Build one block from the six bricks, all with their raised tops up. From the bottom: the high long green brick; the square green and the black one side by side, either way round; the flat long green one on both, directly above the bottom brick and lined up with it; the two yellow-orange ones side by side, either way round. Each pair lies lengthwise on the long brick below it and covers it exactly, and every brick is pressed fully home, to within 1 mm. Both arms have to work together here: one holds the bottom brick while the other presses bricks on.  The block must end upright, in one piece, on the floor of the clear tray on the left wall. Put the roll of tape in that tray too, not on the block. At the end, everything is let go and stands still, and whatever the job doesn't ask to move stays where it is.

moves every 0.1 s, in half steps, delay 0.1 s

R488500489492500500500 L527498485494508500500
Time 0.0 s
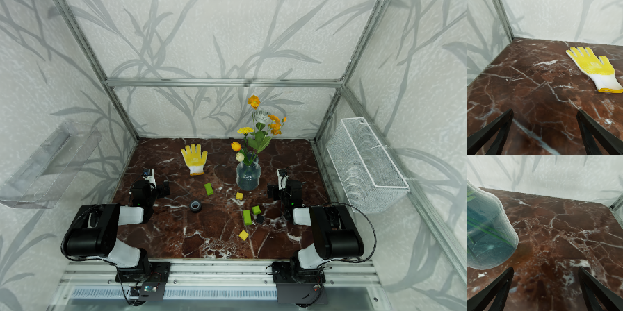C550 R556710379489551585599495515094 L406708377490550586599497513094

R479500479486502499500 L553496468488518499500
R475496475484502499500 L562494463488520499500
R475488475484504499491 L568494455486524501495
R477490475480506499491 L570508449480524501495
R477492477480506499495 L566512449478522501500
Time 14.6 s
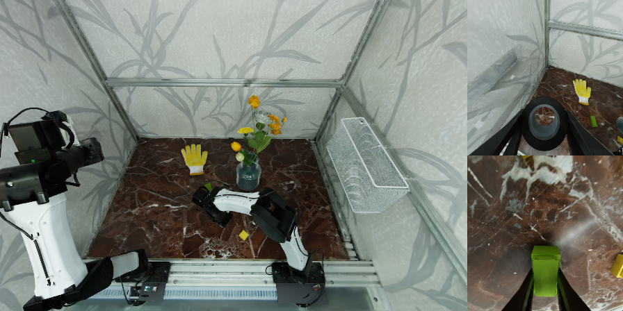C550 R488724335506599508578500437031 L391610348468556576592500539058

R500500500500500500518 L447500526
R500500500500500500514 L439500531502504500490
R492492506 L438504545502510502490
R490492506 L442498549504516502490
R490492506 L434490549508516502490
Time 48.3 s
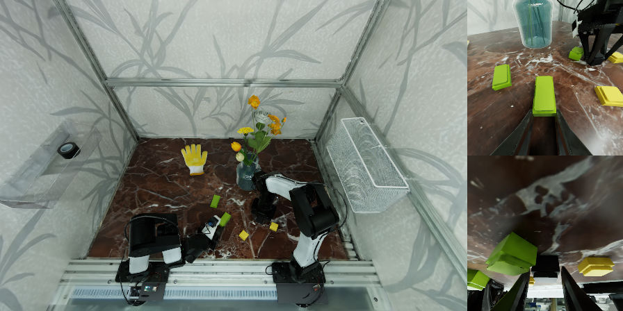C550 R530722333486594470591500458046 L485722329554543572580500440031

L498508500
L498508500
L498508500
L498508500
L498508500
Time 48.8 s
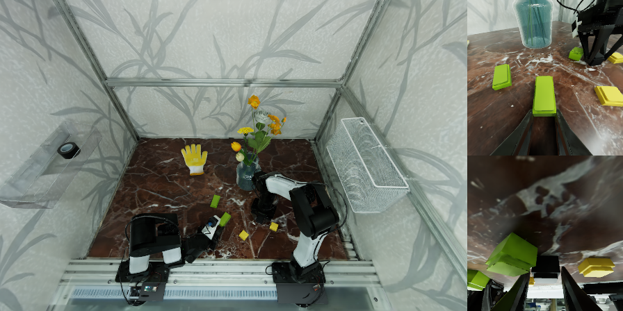C550 R530723333486594470591500458046 L485722329555543572580500440031

L498508498
L498508498
L498508500
L498508500
R500500500500500500473 L498508500
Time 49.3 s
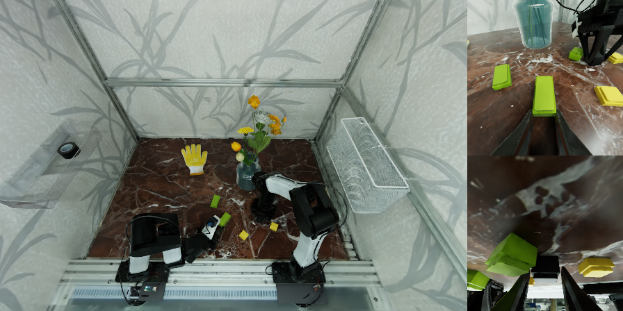C550 R530723333486594470591500458046 L485722329555542572580499440031

R500500500500500500473 L498508500
R500500500500500500485 L498508500
R500498500500500500489 L498508500
R500500500500500500489 L498508500
R500498500500500500489 L498508500
R496452490502502500490 L498508500
R495404482 L498508500
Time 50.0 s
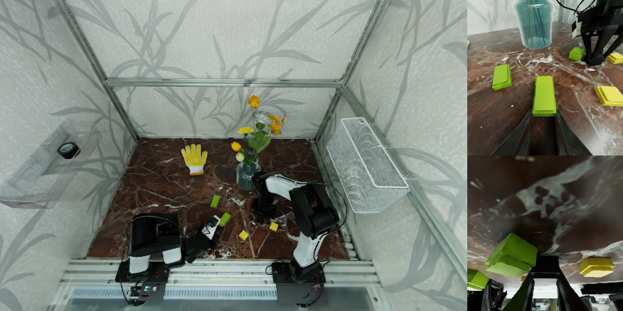C550 R530722333486594469591500458031 L485722329555542572580499440031

R478408461512510499490 L498508500
R460430446522520497490 L498508500
R461468434518522495490 L498508500
R457500438514530495490 L498508500
R446512456520536495490 L498508498
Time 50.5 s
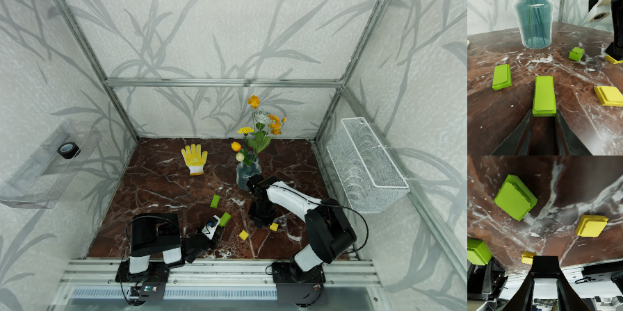C550 R526712322487596476589501455031 L485722329555542572580499440031

R449510474522532499490 L498508498
R432498501518530507490 L498508500
R419490526513530513490 L498508500
R402488536509526514490 L498508500
R417488530507518514490 L498508500
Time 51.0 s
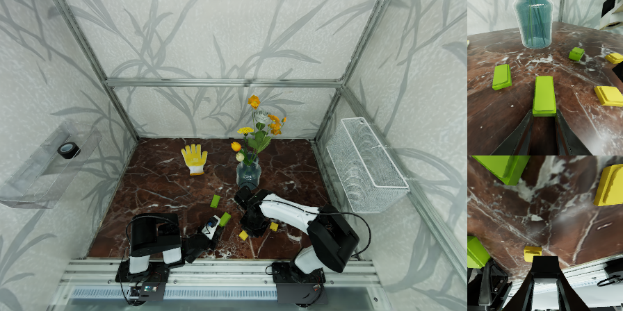C550 R516715317487598484583501444031 L485722329555542572580499440031

R420480538501512518490 L498508500
R422474547495508520490 L498508500
R409470556491502524490 L498508500
R426474543491502520490 L498508500
R434474537489498520490 L498508500
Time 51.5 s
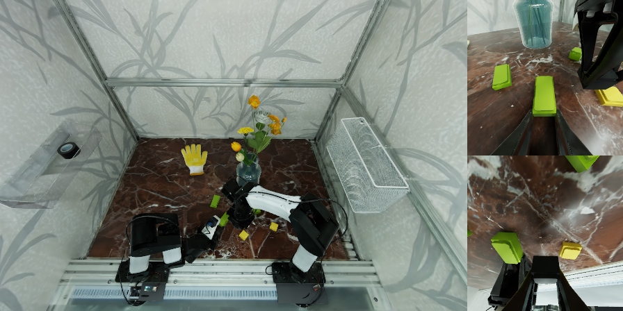C550 R502714326479596484579507439031 L485722329555542572580499440031

R438474533487496517490 L498508500
R436474535487496517490 L498508500
R443476531489496518490 L498508500
R453478520489496516490 L498508500
R466488504491496512490 L498508500
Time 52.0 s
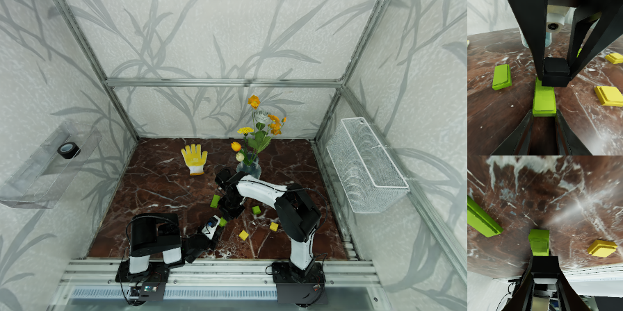C550 R490711334472593477579509440031 L485722329555542572580499440031

R472498495496498510490 L498508498
R478502489496498508490 L498508498
R478506491498498508490 L498508500
R478510489498498508490 L498508500
R477512487498498508490 L498508500
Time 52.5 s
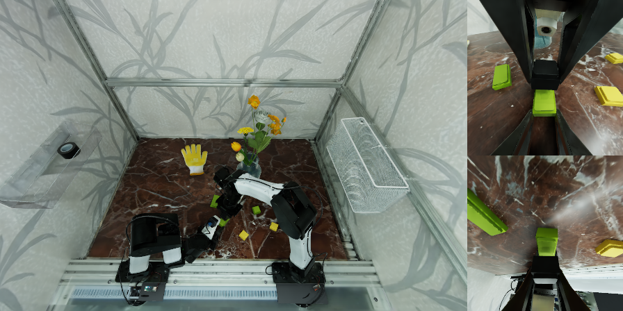C550 R489712334470592475579510440031 L485722329555542572580499440031

R475512487498500508490 L498508500
R476506491498500506490 L498508500
R480502493498500506490 L498508500
R482498495 L498508500
R484496495500500506490 L498508500
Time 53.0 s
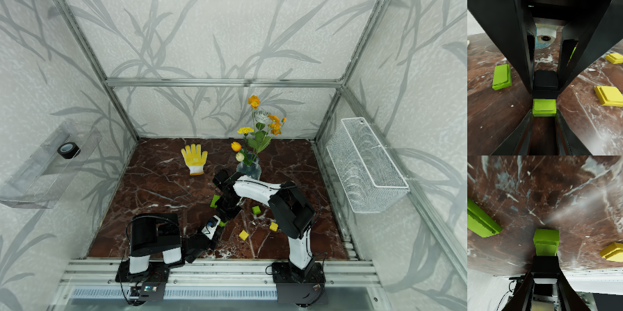C550 R488714332470592474580510440031 L485722329555542572580499440031

R484496495 L498508500
R484496495 L498508500
R486496495 L498508500
R492496498 L498508500
R496498500 L498508498
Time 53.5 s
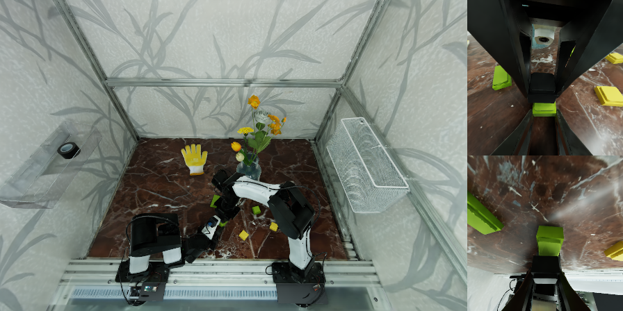C550 R486714332468591474580511441031 L485722329555542572580499440031

L498508500
L498508500
L498508500
R500502496 L498508498
R502506490504500500490 L498508500
R503508488 L498508500
R502504492 L498508500
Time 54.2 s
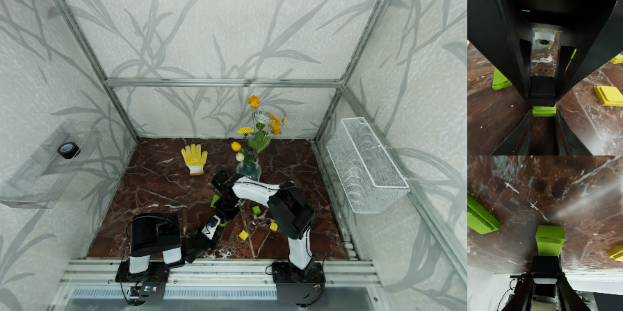C550 R486715331468591473579511440031 L485722329555542572580500440031

R500496500 L498508500
R502496500 L498508500
R502496500 L498508500
R502496500 L498508500
R502496498 L498508500
R502496500 L498508500
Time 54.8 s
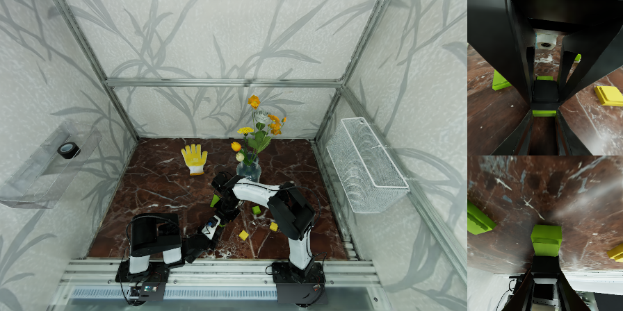C550 R486716330467591474579511440031 L485722329555542572580500440031

R502496500 L500506498
R502494504 L500506498
R502494502 L500506500
R500494502 L498506502
R500494502 L498506500
R500496502 L500506500
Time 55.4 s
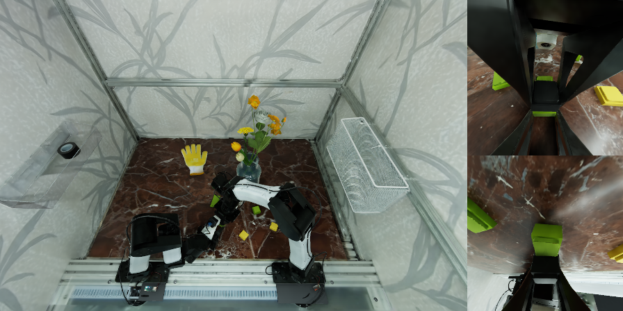C550 R486716330467591475579512440031 L485722329555542572580500440031

L500506500
L500506500
L500506500
R502504500 L500506500
R504508498 L500506500
R504510498 L500506500
R502508498 L500506500
R502508500 L500506500
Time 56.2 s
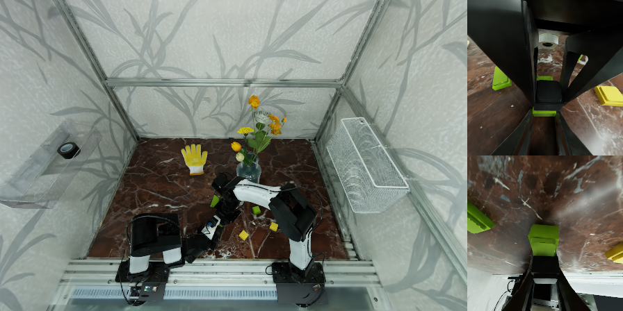C550 R487716329468591475579512440031 L485722329555542572580500440031

R502508500 L500506500
R502508500 L500506500
R502508500 L500506500
R502508500 L500506500
R500506500 L500506500
R500506500 L500506500
R500506500 L500506500
R500506498 L500506500
R500506498 L500506500
R500506498 L500506500
R488508505504500500490 L500506500
R475510511508500504490 L500506500
R467506517510500508490 L500506500
R459502518509498512490 L500506500
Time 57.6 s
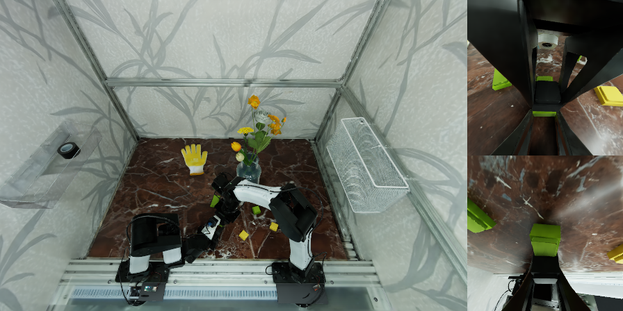C550 R486716330467591476579513440031 L485722329555542572580500440031

R461500520509498514490 L498506500
R457500522509496516490 L500506500
R473514515508498506490 L500506500
R488528509504498500490 L502504498
R490528510504500498490 L502504498
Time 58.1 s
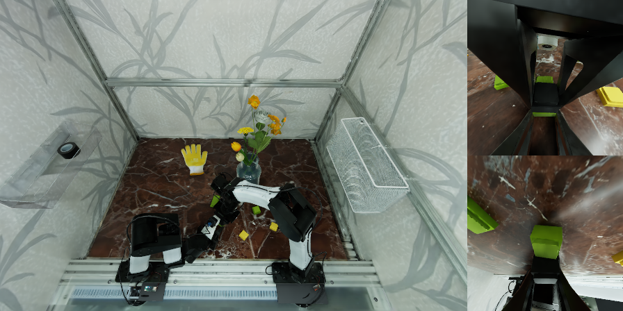C550 R485717330466591477579514440031 L484722330554542573580500441031

R500538506503500488490 L502504498
R506546502499500480490 L502506498
R512550499497500474490 L502506498
R518554497497500472490 L502506498
R522558495497500470490 L502504498
R526560493498500466490 L502504498
R532564491496500464490 L502506498
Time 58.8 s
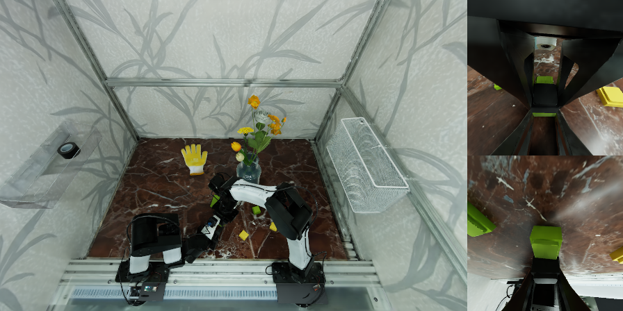C550 R485717330472593476580509440031 L484722330554542573580500441031

R534566492496500464490 L502506498
R538568490496500462490 L502504496
R542570490496500458490 L502506496
R542570490496500462490 L502506498
R542570490498498464490 L502504498
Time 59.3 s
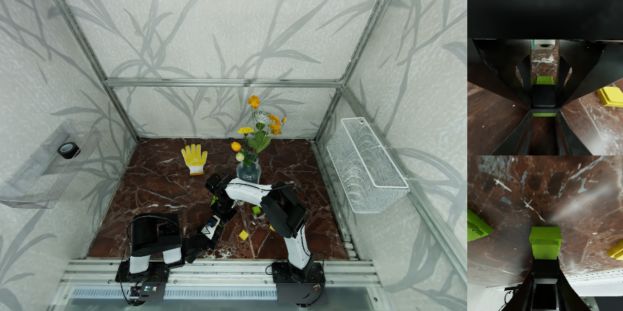C550 R485718330479594474580502440031 L484722330554542573580500441031

R542570490497498468490 L502504498
R542568490497498468490 L502504498
R542568490499498468490 L502506498
R540568490499498468490 L502506498
R540568490499498468490 L502506496
R540568490499498468490 L502506498
R540568490499498470490 L502504498
R540570490499498470490 L502504498
R540570490499498470490 L502506496
R542568490499498468490 L502506496
R520534495499500484490 L502506498
R500500500500500500490 L502504498
R500500500500500500514 L502504498
R502502500500500500514 L502506498
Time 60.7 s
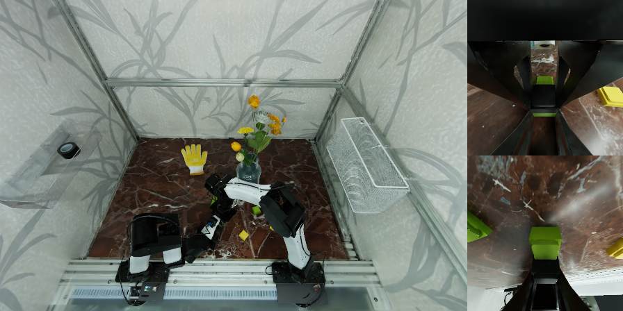C550 R485718330480594474580501440032 L484722330554542573580500441031

R502502500500500498511 L502506498
L502506498
L502506498
L502504498
R517458517500502498500 L502506498
R534420536502504498500 L502506498
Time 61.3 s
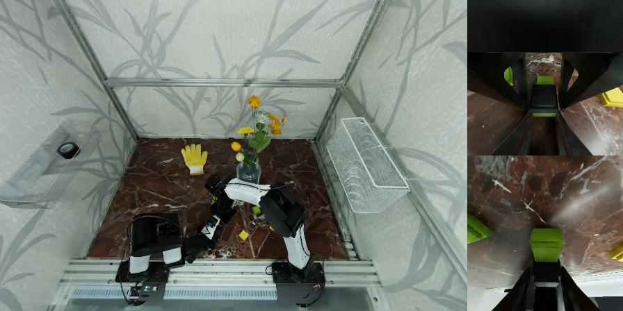C550 R485718330479594474580501440044 L484722330554542573580500441031

R560420537508518494500 L502504498
R585436530516530493500 L502504496
R572460509512524493500 L502506496
R574478503513530489500 L502506498
R574490511517536489500 L502506498
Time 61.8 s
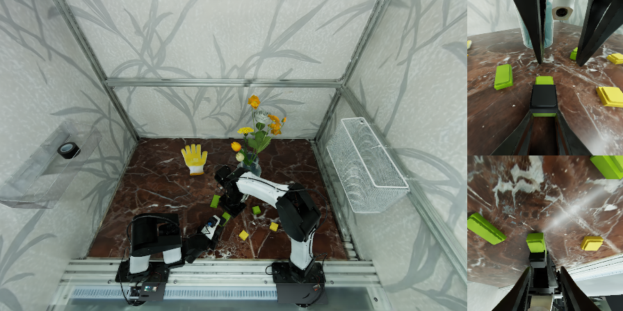C550 R495709335479596482572502431044 L484722330554542573580500441031

R591494514519544485505 L502506498
R593486522523548485505 L502506498
R591484528525550485505 L502506498
R591488526525550483500 L502504498
R591496526521548483500 L502506496
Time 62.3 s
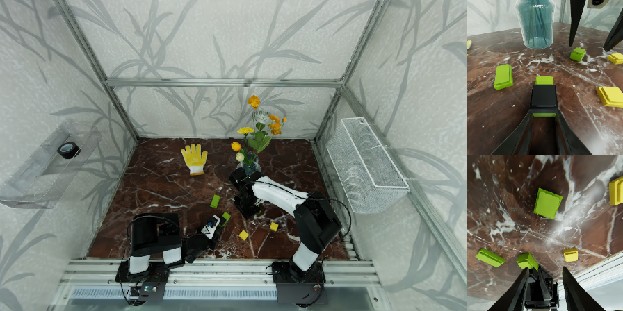C550 R515709337487599496550503413051 L484722330554542573580500441031

R581498530519544483500 L502504496
R567500527517536485500 L502506496
R543508530513526489500 L502506498
R525514531510516494500 L502506498
R513516533510510496500 L502504498
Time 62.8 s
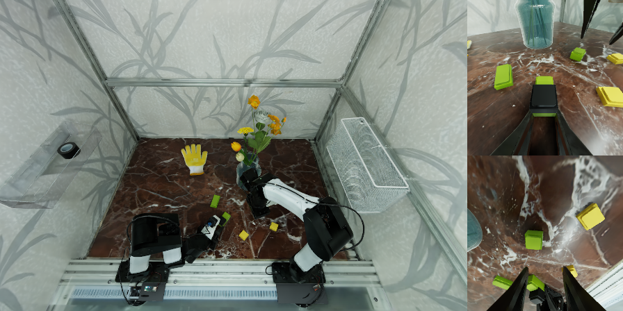C550 R525710341495600504532505405051 L484722330554542573580500441031

R511522527506508496500 L502506498
R509522520504506494500 L502506498
R511520521502506496500 L502506498
R511518521502506496500 L502506498
R511516519502506496500 L502506498
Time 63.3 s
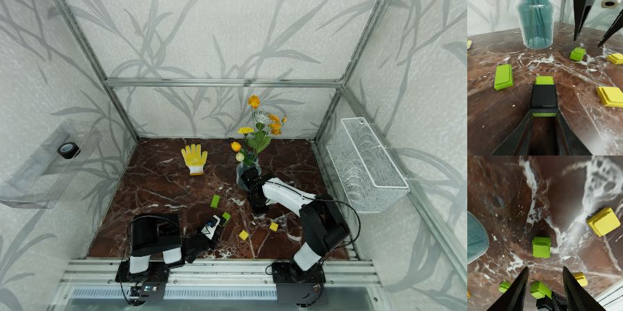C550 R526713345496600506529507405051 L484722330554542573580500441031

R509516518504504496500 L502506498
R507510514 L502504496
R508508510 L502504496
R510506506 L502506496
R510506504 L502506498
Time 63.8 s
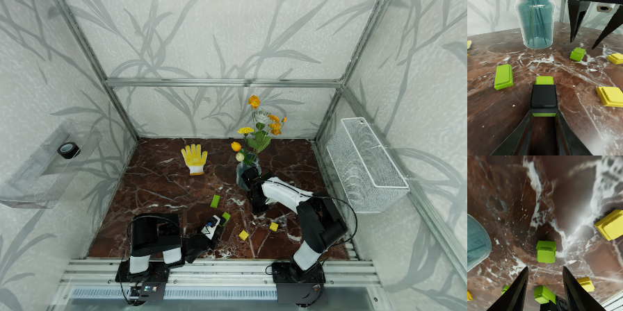C550 R526715347496600508528509404051 L484722330554542573580500441031

R510506502 L502506498
R510506502 L502506498
R510506502 L502506498
R506504502 L502506498
L502504498
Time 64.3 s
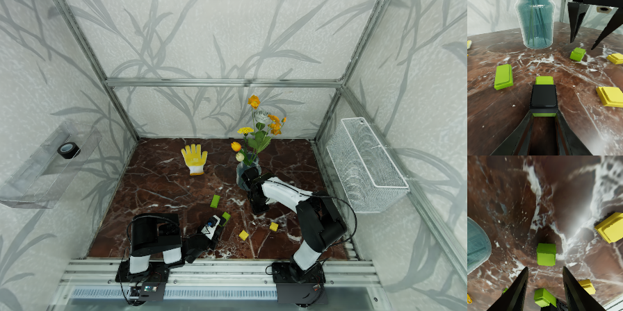C550 R527716348497600508527509404051 L484722330554542573580500441031

L502506498
L502506498
L502506498
R500512500492500498500 L502504498
R500520500486502497500 L502506498
R500524502484502497500 L502506498
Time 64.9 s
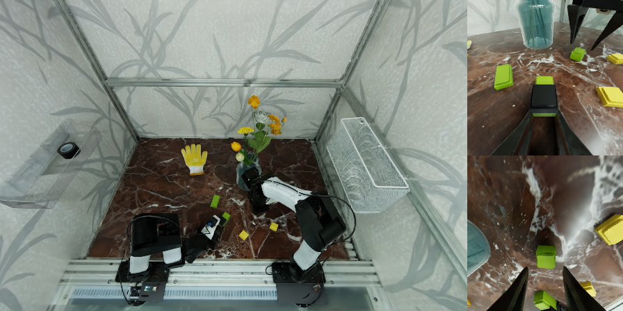C550 R528718348499600506527506404051 L484722330554542573580500441031

R496512506488502499500 L502504498
R492504504494500502500 L502506498
R490504502 L502506498
R490506500 L502506498
R490510502 L502506498
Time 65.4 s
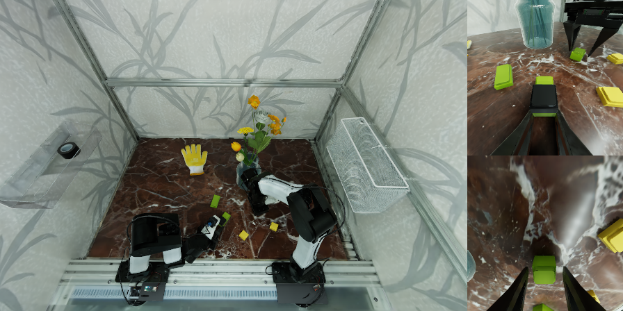C550 R529722348502600501526500403051 L484722330554542573580500441031

R490510502 L502504498
R492508500 L502506498
R492504496 L502506496
R494502496 L502506496
R494500496 L502506498
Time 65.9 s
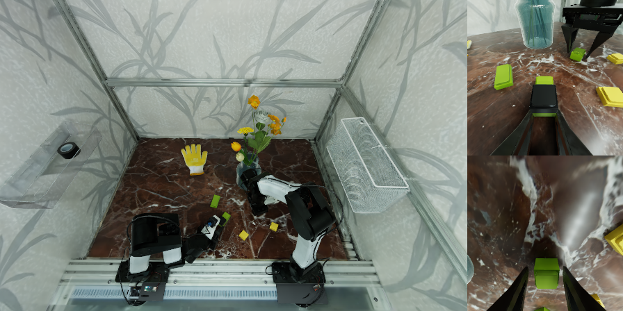C550 R528723349502600501526501403051 L484722330554542573580500441031

R494500496 L502504498
R494500494 L502506498
R494500496 L502506496
R496500496 L502504498
R498500496 L502506498
L502506498
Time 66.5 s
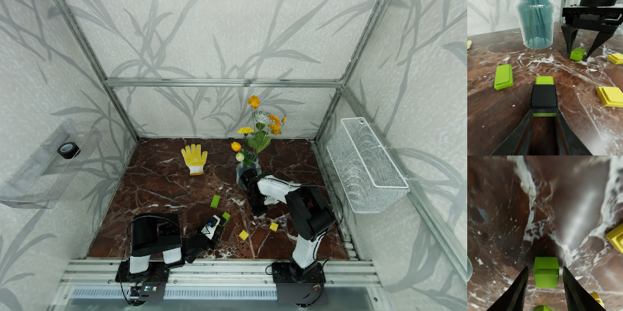C550 R528723348500600500526500403051 L484722330554542573580500441031

L502504498
L502506498
R500500498498500500468 L502506498
R500500500498500500468 L502506496
R500500500498500500483 L502504498
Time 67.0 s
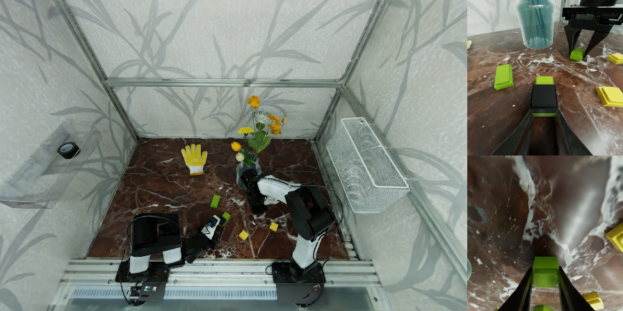C550 R528723348500600500526500403033 L484722330554542573580500441031

R500500500498500500489 L502504498
R500500500500500500489 L502506498
R500500500500500500489 L502506496
R495458482 L502506496
R488418461500498500490 L502504498
R464406464502484504490 L502506498
R435404477510470508490 L502506498
